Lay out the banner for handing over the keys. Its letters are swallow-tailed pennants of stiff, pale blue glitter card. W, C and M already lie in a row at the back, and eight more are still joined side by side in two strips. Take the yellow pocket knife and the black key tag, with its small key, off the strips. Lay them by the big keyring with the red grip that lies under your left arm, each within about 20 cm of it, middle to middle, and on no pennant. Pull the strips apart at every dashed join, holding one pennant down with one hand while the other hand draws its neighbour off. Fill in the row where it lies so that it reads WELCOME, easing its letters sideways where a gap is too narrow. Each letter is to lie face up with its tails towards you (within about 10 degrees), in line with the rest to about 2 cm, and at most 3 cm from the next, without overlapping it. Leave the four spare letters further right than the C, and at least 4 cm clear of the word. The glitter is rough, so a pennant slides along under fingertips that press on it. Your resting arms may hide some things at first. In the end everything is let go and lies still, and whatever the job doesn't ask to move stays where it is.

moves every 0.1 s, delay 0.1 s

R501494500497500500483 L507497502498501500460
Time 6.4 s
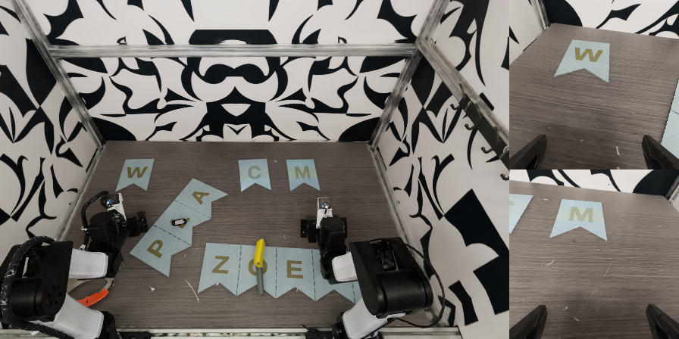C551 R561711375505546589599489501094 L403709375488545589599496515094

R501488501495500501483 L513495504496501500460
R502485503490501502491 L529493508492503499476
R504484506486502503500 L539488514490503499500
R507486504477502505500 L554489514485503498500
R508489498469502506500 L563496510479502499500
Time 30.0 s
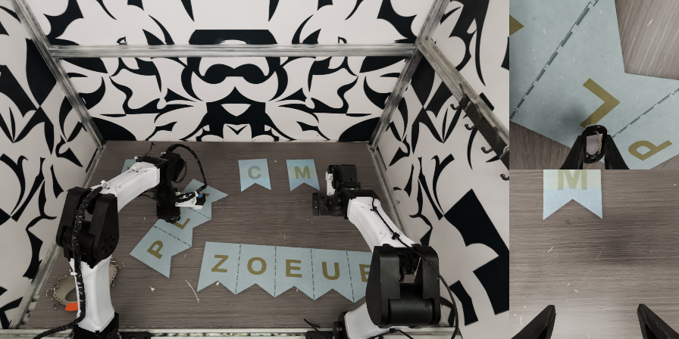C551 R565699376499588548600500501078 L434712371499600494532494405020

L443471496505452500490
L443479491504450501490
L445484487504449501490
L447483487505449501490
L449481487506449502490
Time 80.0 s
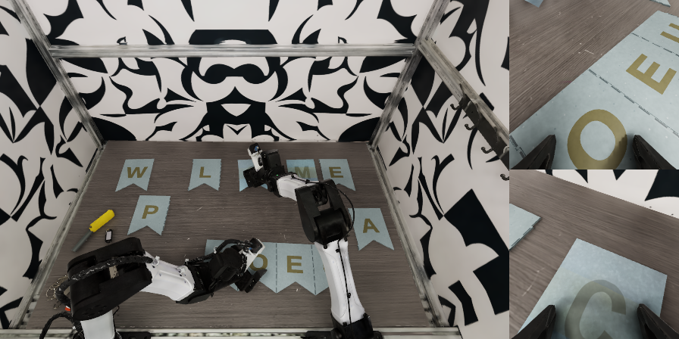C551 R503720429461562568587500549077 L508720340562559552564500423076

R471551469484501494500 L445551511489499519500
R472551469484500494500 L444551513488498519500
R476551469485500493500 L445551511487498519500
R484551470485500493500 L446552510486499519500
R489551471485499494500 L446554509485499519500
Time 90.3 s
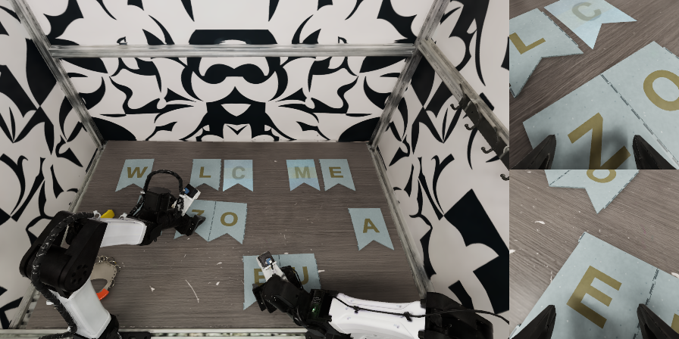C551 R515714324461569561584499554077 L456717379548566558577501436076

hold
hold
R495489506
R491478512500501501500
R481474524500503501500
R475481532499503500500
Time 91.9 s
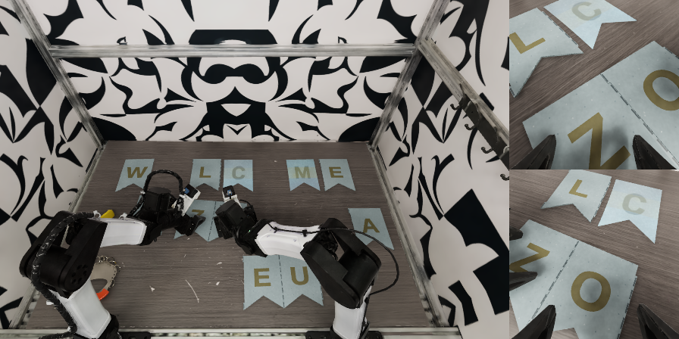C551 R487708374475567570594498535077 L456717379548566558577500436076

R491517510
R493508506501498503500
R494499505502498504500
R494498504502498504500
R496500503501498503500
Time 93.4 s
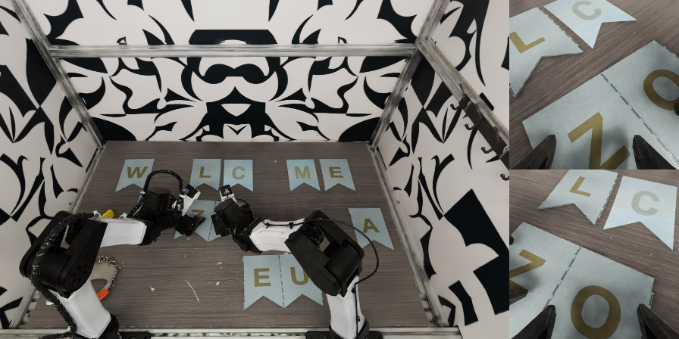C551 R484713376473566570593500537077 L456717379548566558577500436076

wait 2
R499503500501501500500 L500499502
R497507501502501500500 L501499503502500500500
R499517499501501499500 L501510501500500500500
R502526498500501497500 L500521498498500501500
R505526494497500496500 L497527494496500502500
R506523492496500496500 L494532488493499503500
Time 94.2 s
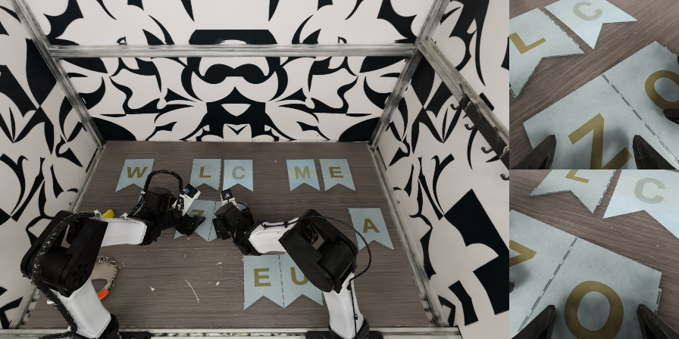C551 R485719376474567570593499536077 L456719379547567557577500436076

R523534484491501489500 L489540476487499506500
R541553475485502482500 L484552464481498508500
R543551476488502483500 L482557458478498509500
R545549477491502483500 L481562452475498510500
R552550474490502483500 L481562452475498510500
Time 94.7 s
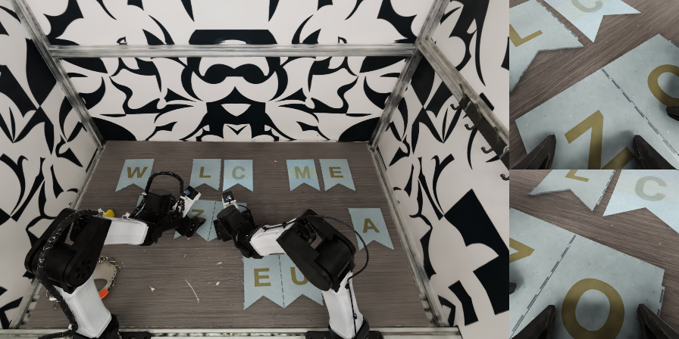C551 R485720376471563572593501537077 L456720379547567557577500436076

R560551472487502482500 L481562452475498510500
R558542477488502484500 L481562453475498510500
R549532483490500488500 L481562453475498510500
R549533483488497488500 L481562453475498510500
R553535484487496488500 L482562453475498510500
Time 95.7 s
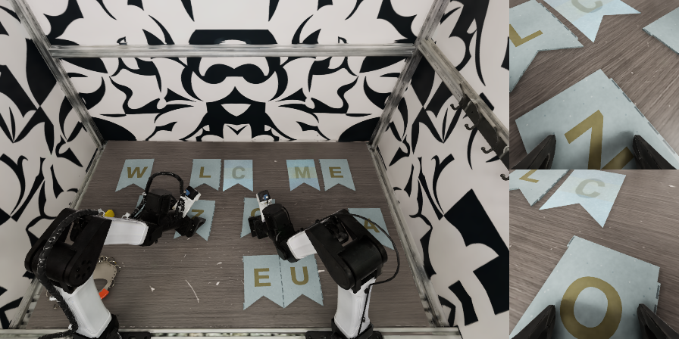C551 R515719381470560574593500537077 L456720379547567557577500436076

R545535482484498492500 L503502503503501498500
R536535480484499492500 L501497501502501499500
R531535479484501492500 L500493499500501500500
R514523483489498495500 L500491497
R500510489495497497500 L501488498
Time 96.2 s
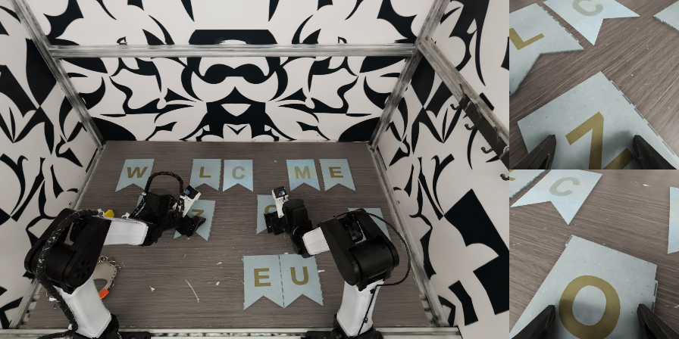C551 R525719384469560574592500539077 L456719379547567558577501436076

R497502494498498498500 L501490499
R497494499501499499500 L501494499
R499494499500499500500 L500499498
R498494498498499500500
R498494497
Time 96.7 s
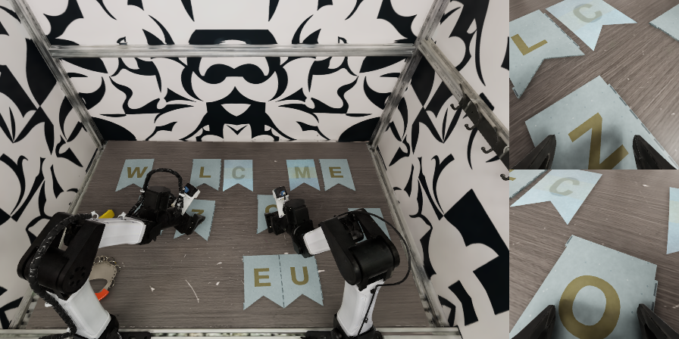C551 R525719384469560574592500539077 L456716379547567557577500436076

R498494497
R497494498 L501498500
R497494499 L501498500
R497494499
R497494500
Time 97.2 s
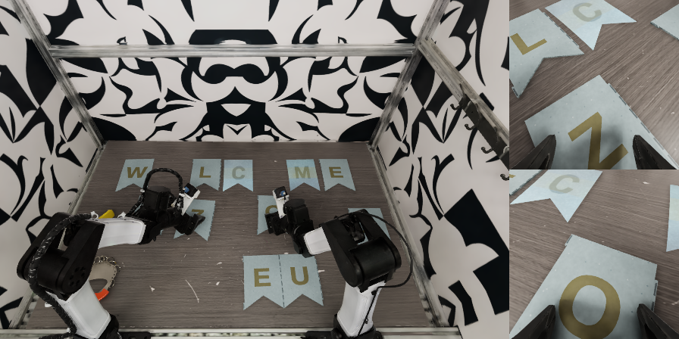C551 R525719383469561573592500539077 L456716379547567557577501436076

R497494502
R498494503
R497494503
R498495503
R498495503
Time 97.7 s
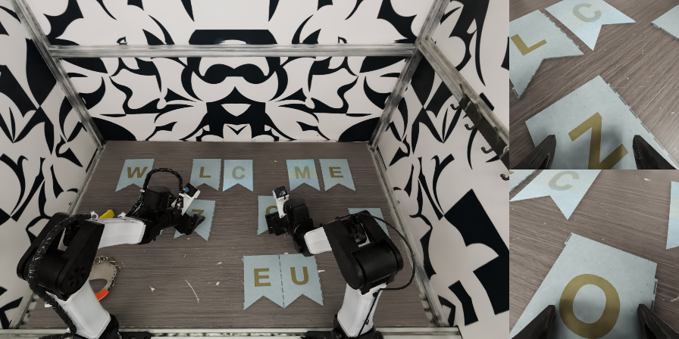C551 R525719382469562572592500539077 L456716379547567557577501436076

R498496502
R498496502
R499497502
R499497502
R499498502
R499498502
R499498501
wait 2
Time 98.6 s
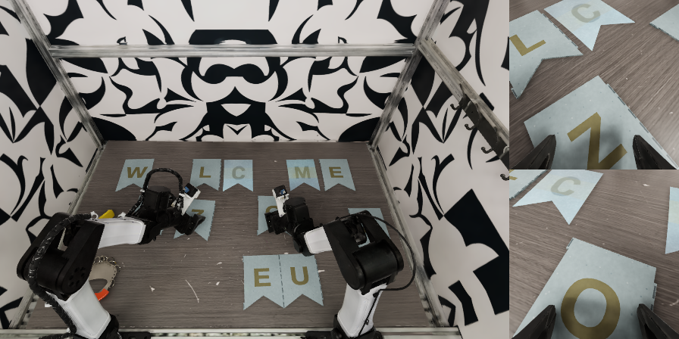C551 R525718383469561573592501539077 L456716379548567557576501435076

hold
hold
R501505499 L494489502
R501509498499500499500 L487478504
R503517493496500498500 L472476508501500499500
R505526487491500497500 L461481509501500499500
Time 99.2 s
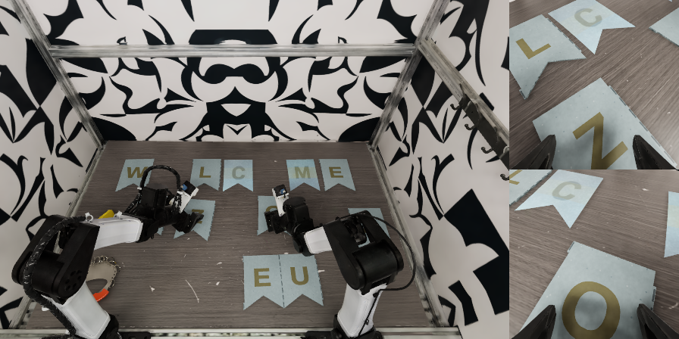C551 R524717384468560574592500539077 L453709381548565559577501436076

R507531485489500496500 L445497505500501499500
R509535483487500496500 L437506501499503499500
R508535487488499495500 L438506498500504498500
R507532491489498495500 L445505496501505498500
R506529499489497496500 L460514494500507497500
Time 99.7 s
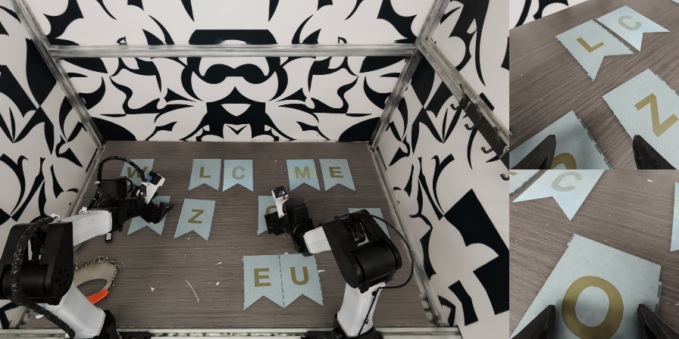C551 R524719383468562572591500540077 L425706385545562564580502441076

R507531504488498496500 L469525492499507497500
R508532512488499496500 L481536491497507497500
R509533516488500495500 L489539491497506497500
R509534521487500495500 L498528493499505498500
R510535522487501496500 L502518495500504498500
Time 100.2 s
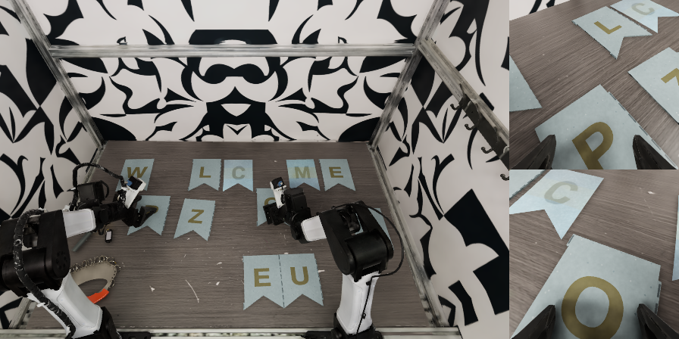C551 R523720395467562571591501542077 L414713384549561562578501438076

R510536523486501496500 L503512495500503498500
R510537522486501496500 L503513494498502498500
R509538522486501496500 L503514493497502498500
R510540521486501496500 L503515493497501498500
R510540520486501496500 L502514493497501498500
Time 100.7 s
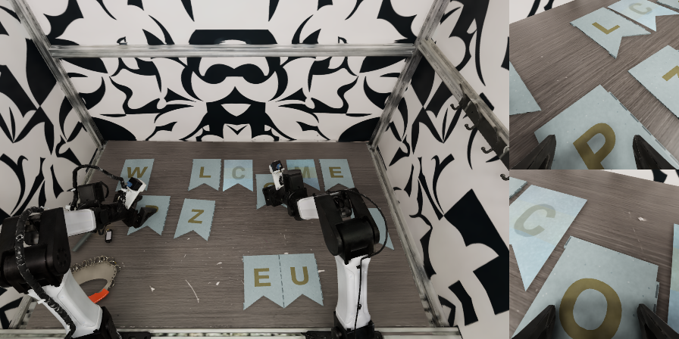C551 R523720412468562571591501541077 L415714384550560562577502436076

R510540520486501496500 L501510494
R510540515487501497500 L500504497
R510540510487501497500
R510539503488501497500
R510539500488501497500
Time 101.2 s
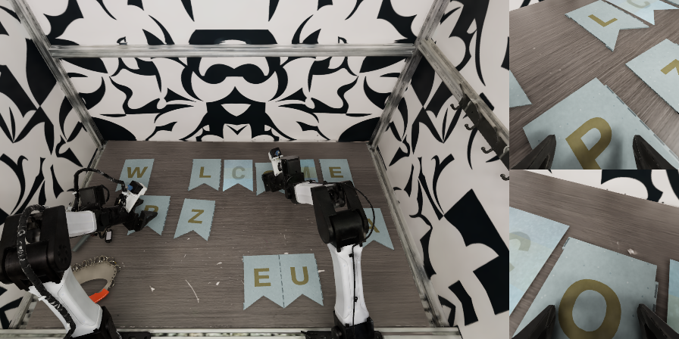C551 R523720426468562572592501540077 L415716383552560561576500436076

R506530497491500498500
R503522497494499499500
R502511500498499500500
R501500506502499501500
R501488505
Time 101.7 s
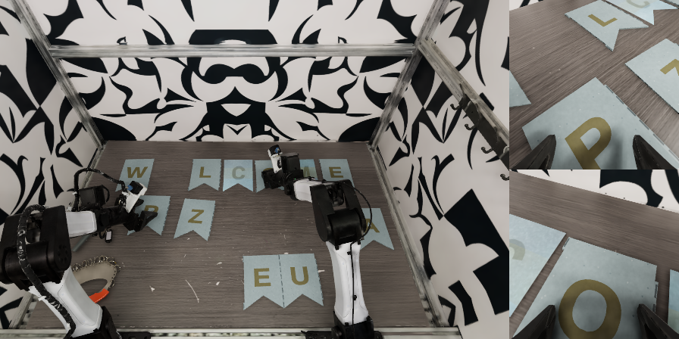C551 R522719428468561572591501541077 L415716383552560561576499435076

R501478503500500500500
R495471498
R489464494
R476461487499502499500
R463464481
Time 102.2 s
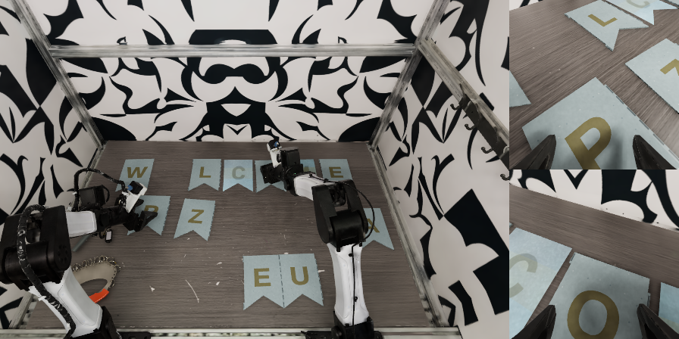C551 R519709429467559573591500541077 L415716383552560561576499435076

R449481470497503499500
R442494464496504499500
R443503459495506499500
R446507456495508498500
R453507454496509498500
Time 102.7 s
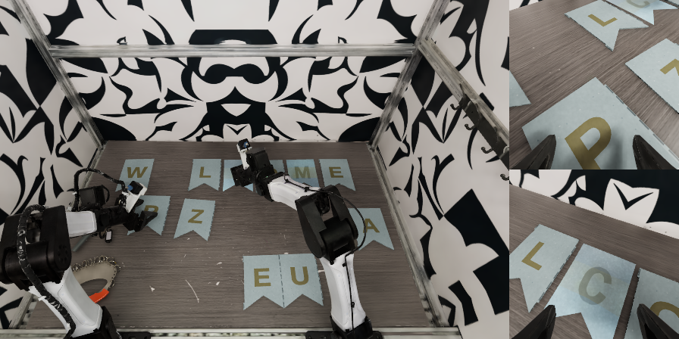C551 R489702414463559572589501546077 L415716383552560561576499435076

R456506453497510498500
R460506451497510498500
R463505450497510498500
R468508451497510497500
R473510455498510497500
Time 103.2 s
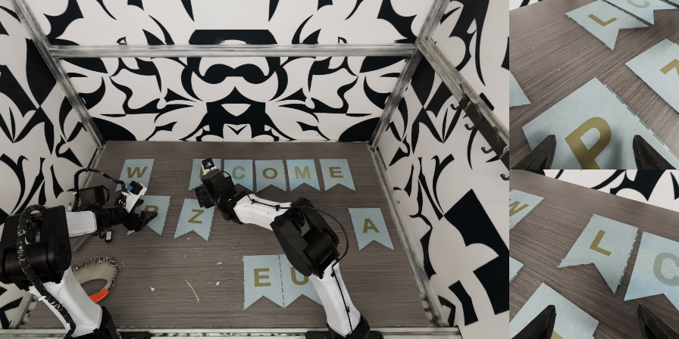C551 R464703392464560572590501545077 L415716383552560561576499435076

R482516464499510498500
R488523473499510498500
R497532483499510497500
R503541491499509496500
R508539498499508495500
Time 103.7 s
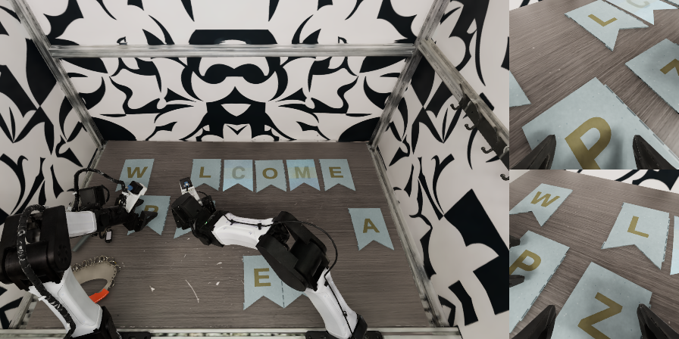C551 R453705379465559573591502542077 L415716383552560561576499435076

R511532501499506495500
R512524502499506495500
R512521502499505496500
R512523501498505495500
R512523501498504495500
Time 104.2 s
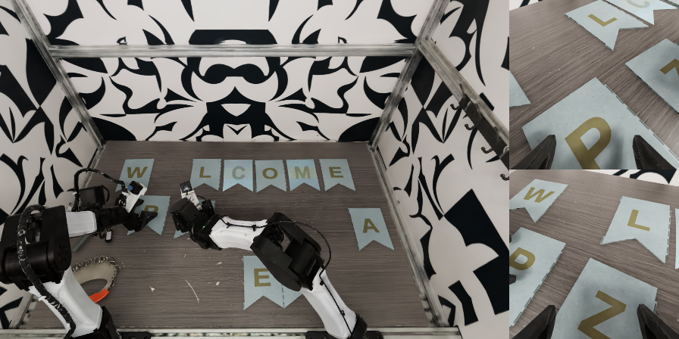C551 R453708379467558574592502539077 L415716383552560561576499435076

R511522500498503495500
R509518499498502496500
R505509499499501497500
R502502500
hold
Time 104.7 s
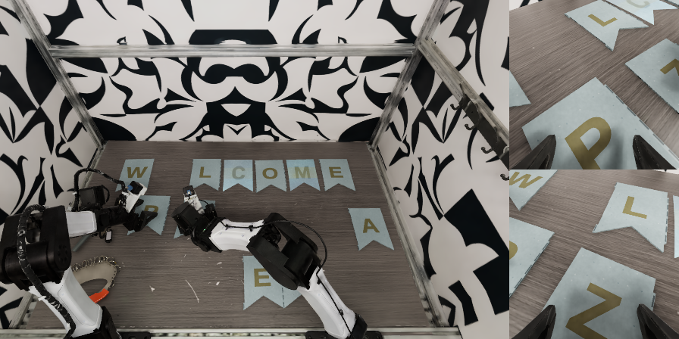C551 R456714379472561574593499536077 L415716383552560561576499435076

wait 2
R501513500
R502526500499499498500
R504534496496499497500
R506535493494498496500
R517535492492499493500
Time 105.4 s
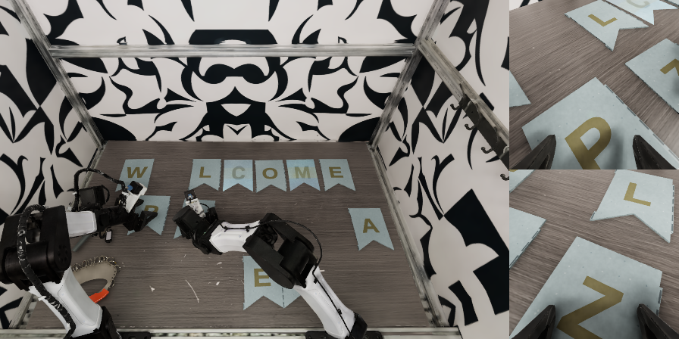C551 R456719378473562574593498536077 L415716383552560561576499435076

R531548488488500487500
R534547488489500487500
R536545488489499486500
R544543487489499485500
R551541487489499485500
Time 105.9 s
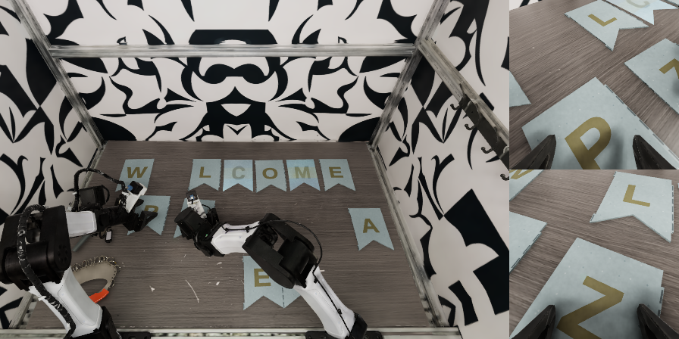C551 R457719379471559575593500536077 L415716383552560561576499435076

R561540485488499486500
R565540484488499486500
R570538481488498486500
R571538480488498487500
R573538478487498487500
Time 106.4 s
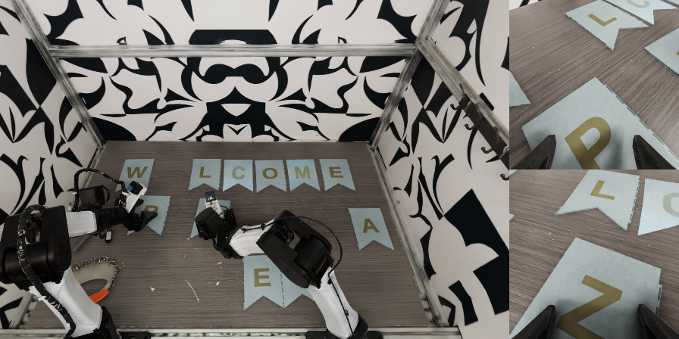C551 R475719378473559576594501533077 L415716383552560561576499435076

R572537477487498487500
R571537476487498488500
R570536475487498488500
R569536474486497488500
R568535473486497489500
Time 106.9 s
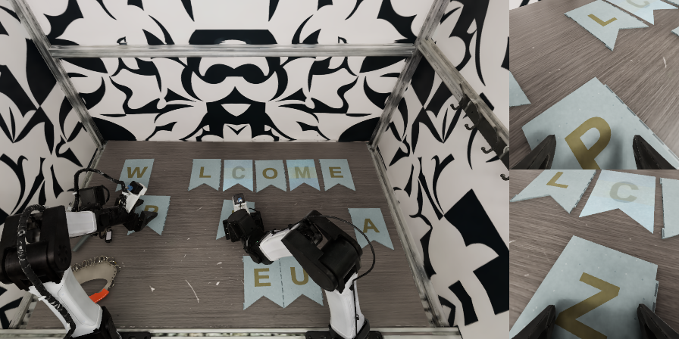C551 R497719376475560576595501531077 L415716383552560561576499435076

R567535473486497490500
R565534472486497490500
R562534471486497491500
R561534470485496492500
R559533469485496493500
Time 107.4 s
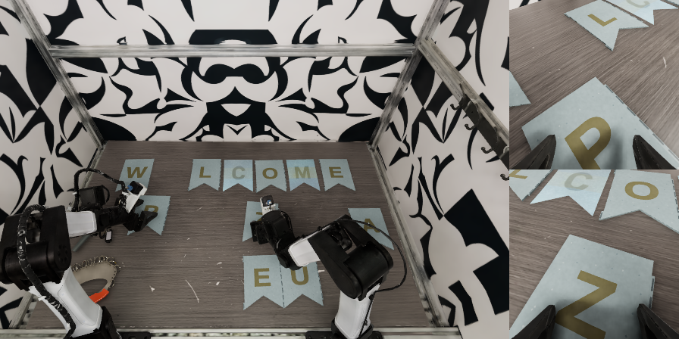C551 R519719375477560576596501529077 L415716383552560561576499435076

R557533469485496494500
R554532468485496494500
R552532467485496496500
R551532467484496497500
R549532466484496498500
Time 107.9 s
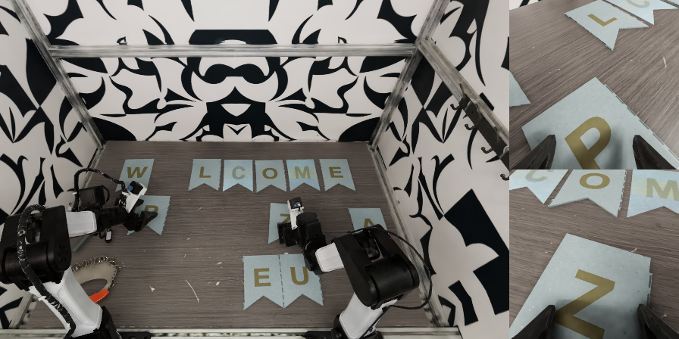C551 R541719373478560577596501527077 L415716383552560561576499435076

R547532465484496499500
R544532464483496500500
R542530466484497501500
R539529469485498502500
R532527471486499502500
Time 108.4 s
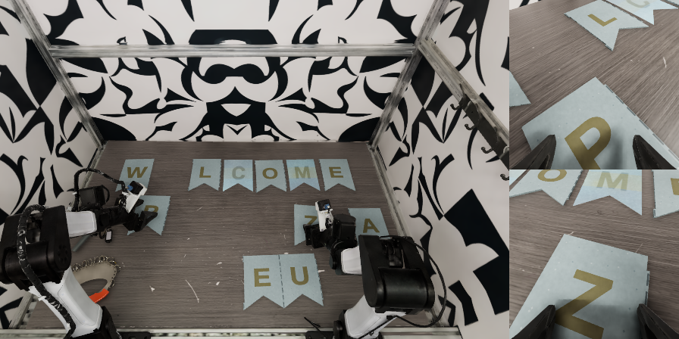C551 R562720372481561577597501524077 L415716383552560561576499435076

R527526474486500502500
R519525476486500502500
R515524478486501502500
R503515485492498503500
R493506493497495503500
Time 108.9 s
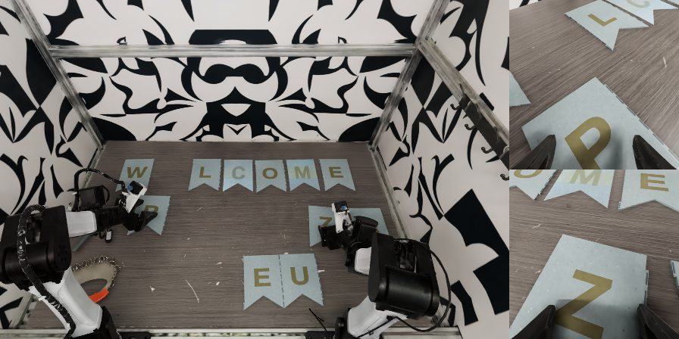C551 R571720371482561577598501522077 L415716383552560561576499435076

R492501498500496502500
R494495502502496501500
R494490501501497501500
R494485499
R494482499
R495480501
R495484502
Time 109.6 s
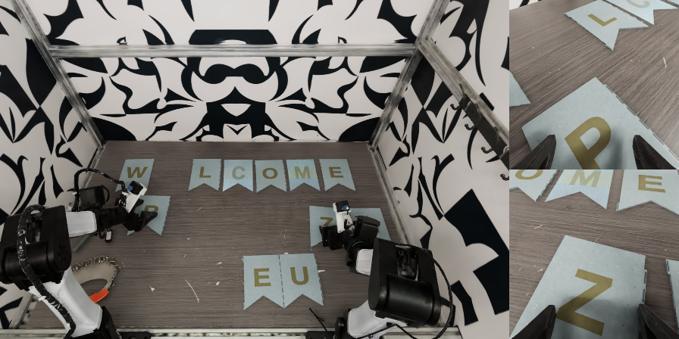C551 R571717370482561577598501522077 L415716383552560561576499435076

R496487503
R496488504
R496488505502497500500
R496487505503497500500
R496487506503497500500
